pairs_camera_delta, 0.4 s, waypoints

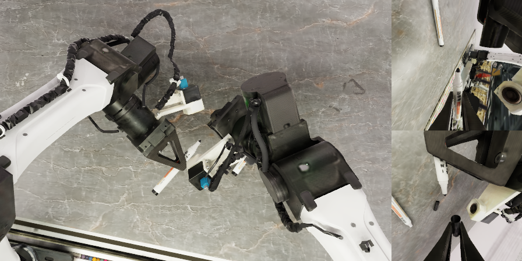R 43 -21 619, -43 -27 86, -61 -62 -49, 13. L -32 55 633, 64 68 36, 36 16 -92, 13. Camera 748, 1 -13 -99

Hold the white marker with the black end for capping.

R: position x=-2 y=+5 z=+11 rotation rx=-1.0 ry=+0.7 rz=+0.1 grip=-13 | L: position x=+9 y=-4 z=-11 rotation rx=-1.7 ry=+3.4 rz=-1.8 grip=-13
